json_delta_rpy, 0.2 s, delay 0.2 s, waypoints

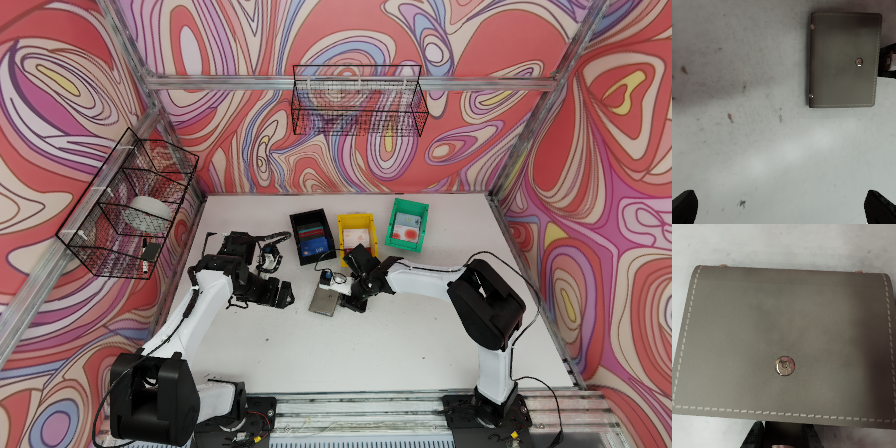R 285 34 20, 11 46 -88, 97 -24 -1, 22. L 247 216 123, 19 -36 -91, -29 -91 30, 91. Camera -130 61 878, 64 -1 -77, -1 -100 0

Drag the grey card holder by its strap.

{"right": {"position": {"x": -9.1, "y": -15.6, "z": -0.2}, "rotation": {"roll": 0.5, "pitch": -0.3, "yaw": -0.2}, "grip": 0.09}, "left": {"position": {"x": -0.6, "y": 0.4, "z": -0.5}, "rotation": {"roll": 0.0, "pitch": -0.1, "yaw": -0.3}}}
